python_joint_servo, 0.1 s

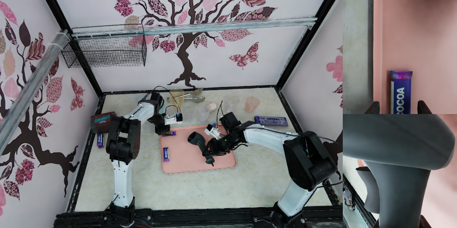R joints 28 103 61 -33 -42 14, 262 -41 73, -13 69 -71, 27 -67 -69, 34. L joints -14 123 92 -50 24 70, 412 145 42, 4 -41 -91, -99 -11 0, 39. Camera -120 76 886, 60 5 -79, 2 -100 -5
right.servo_j([0.485, 1.793, 1.069, -0.581, -0.730, 0.248])
right.gripper.move(0.034)
left.servo_j([-0.243, 2.155, 1.599, -0.876, 0.426, 1.217])
left.gripper.move(0.039)

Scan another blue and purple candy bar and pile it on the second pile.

right.gripper.move(0.000)
left.servo_j([-0.245, 2.153, 1.573, -0.856, 0.419, 1.217])
left.gripper.move(0.040)
